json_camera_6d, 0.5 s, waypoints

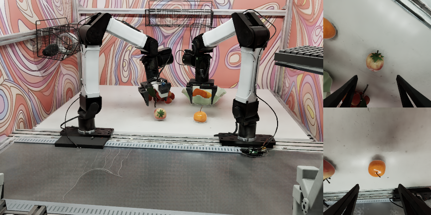R 169 -29 1319, 1 95 32, 98 5 -18, 82. L -21 -30 1345, 14 93 33, -90 26 -35, 82. Camera 503, 0 -94 -33
{"right": {"position": [0.169, -0.029, 1.319], "rotation": [0.189, -0.316, 0.930, 0.982, 0.050, -0.183], "gripper": 0.082}, "left": {"position": [-0.021, -0.030, 1.345], "rotation": [0.415, 0.248, -0.875, -0.898, 0.264, -0.351], "gripper": 0.082}}

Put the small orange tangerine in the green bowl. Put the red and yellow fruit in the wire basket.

{"right": {"position": [0.168, 0.027, 1.337], "rotation": [0.179, -0.313, 0.933, 0.984, 0.049, -0.172], "gripper": 0.083}, "left": {"position": [-0.011, 0.003, 1.353], "rotation": [0.378, 0.411, -0.829, -0.913, 0.313, -0.261], "gripper": 0.083}}
